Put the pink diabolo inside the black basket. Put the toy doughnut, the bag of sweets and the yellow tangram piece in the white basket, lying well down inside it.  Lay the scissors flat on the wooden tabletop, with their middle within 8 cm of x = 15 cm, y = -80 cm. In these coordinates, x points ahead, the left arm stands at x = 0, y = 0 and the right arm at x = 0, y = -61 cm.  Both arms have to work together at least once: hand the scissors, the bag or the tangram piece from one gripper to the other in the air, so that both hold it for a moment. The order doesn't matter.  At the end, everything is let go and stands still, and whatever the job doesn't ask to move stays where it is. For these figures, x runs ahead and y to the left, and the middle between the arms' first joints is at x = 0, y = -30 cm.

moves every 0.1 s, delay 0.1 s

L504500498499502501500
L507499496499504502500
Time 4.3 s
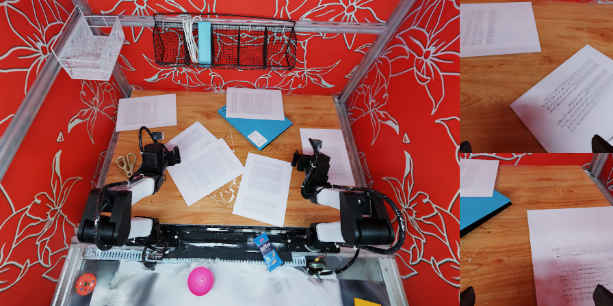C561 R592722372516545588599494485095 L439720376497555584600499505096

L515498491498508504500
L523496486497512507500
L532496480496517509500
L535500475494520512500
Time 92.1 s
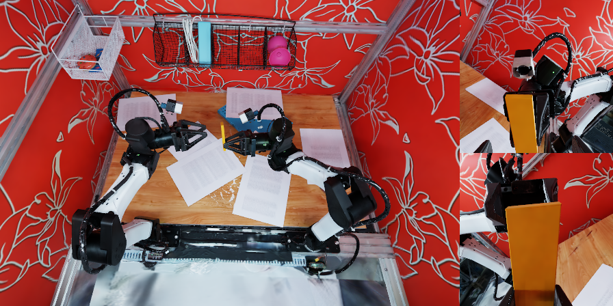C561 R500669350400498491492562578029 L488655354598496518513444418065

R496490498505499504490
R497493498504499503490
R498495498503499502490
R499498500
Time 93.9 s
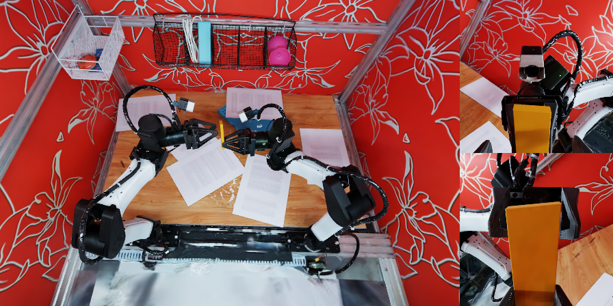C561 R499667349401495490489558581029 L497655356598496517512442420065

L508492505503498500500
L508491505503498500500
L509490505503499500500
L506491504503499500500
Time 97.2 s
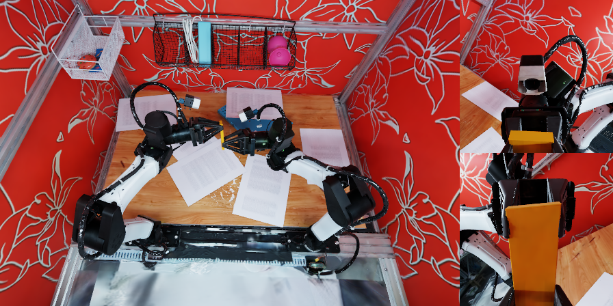C561 R499667349401495490489558581038 L501654358598497519514444418030

R501500500500500500522
L500502501
L500503502
L500503502
R504500501 L500503502
R507501501 L500503502
R515501502 L499503501
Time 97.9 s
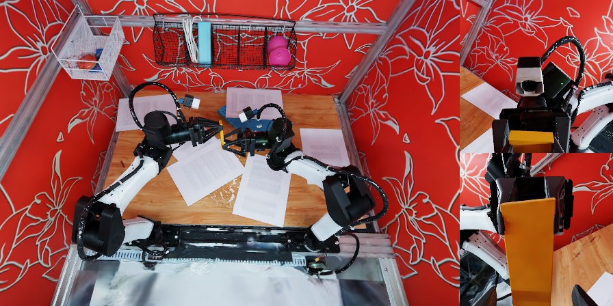C561 R499667349401495489488558581060 L501653357598496519514444418030

R523501503 L498503501
R530502504 L492502501
R532502501 L486500501500499500490
R525499496 L474494507501495501490
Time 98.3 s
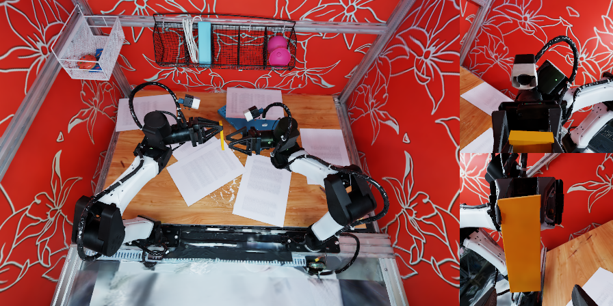C561 R506669352401496490490559580060 L500653358598496519514445418030

R518495493 L466487512502491502490
R513494492 L463482512504490502490
R509495493 L464477513506489503490
R508497495 L466479514506488504490
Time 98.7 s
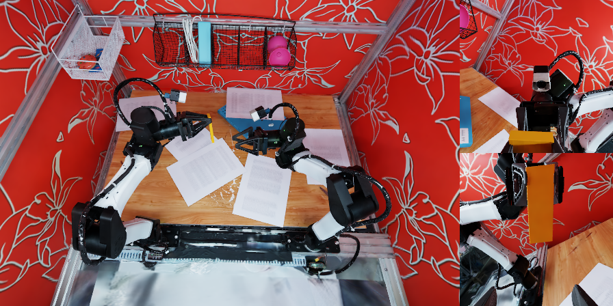C561 R510668351401495488487558581060 L489648363595496530524447419030

R506498496 L475486511504491503490
R506498496 L474487513503490504490
R505498497 L471487516503488504490
R505499497 L474487514503489504490
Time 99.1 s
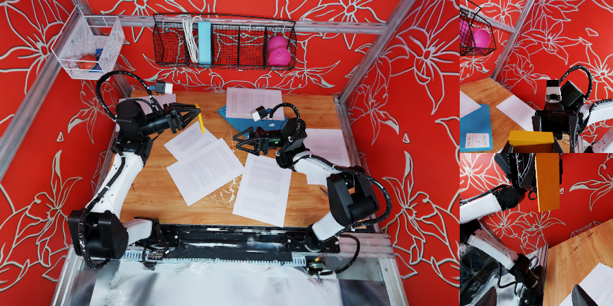C561 R510668351401495487487558581060 L480642368592497540533451419030

R504498497 L472487516503488504490
R503498498 L470488518502487504490
L464485522503484505490
L469489520502486504490
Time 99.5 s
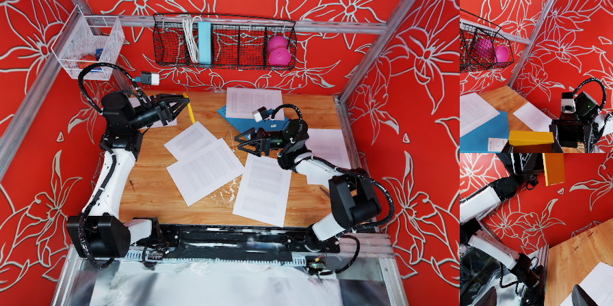C561 R511667350401495488487558581060 L471635373586498551545457422030

L469492521501486505490
L467494523500486505490
L462490526500484506490
L468493521500486505490
